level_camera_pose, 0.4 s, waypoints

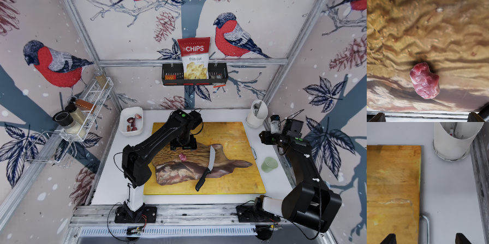R 452 679 473, 0 72 70, 100 0 0, 53. L -6 681 388, -1 100 2, 100 1 4, 74. Camera 876, -1 76 65, 100 1 0
R613670368500572570600500500053 L499670347499600502600501504074

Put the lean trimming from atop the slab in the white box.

L498669346500600501600500505075
